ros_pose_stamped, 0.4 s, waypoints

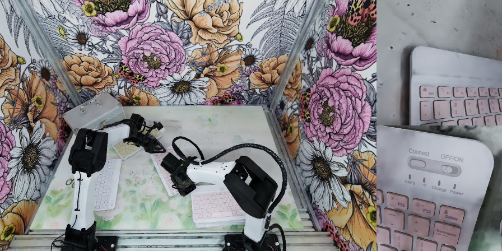R 227 -38 24, 20 11 -97, -81 -55 -22, 40. L 422 62 28, -6 -79 -61, -78 -34 52, 41. Camera -147 -66 877, 65 0 -76, -1 -100 0
right_pose: {position: {x: 0.2274, y: -0.0378, z: 0.0239}, orientation: {x: -0.878, y: 0.465, z: -0.062, w: 0.094}}
right_gripper: {position: 0.0396}
left_pose: {position: {x: 0.4223, y: 0.0619, z: 0.0276}, orientation: {x: 0.800, y: -0.403, z: 0.169, w: 0.410}}
left_gripper: {position: 0.0412}

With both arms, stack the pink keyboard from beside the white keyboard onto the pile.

right_pose: {position: {x: 0.2437, y: -0.0275, z: 0.0731}, orientation: {x: -0.873, y: 0.466, z: -0.078, w: 0.122}}
right_gripper: {position: 0.0397}
left_pose: {position: {x: 0.4222, y: 0.0511, z: 0.0839}, orientation: {x: 0.774, y: -0.411, z: 0.185, w: 0.444}}
left_gripper: {position: 0.0404}
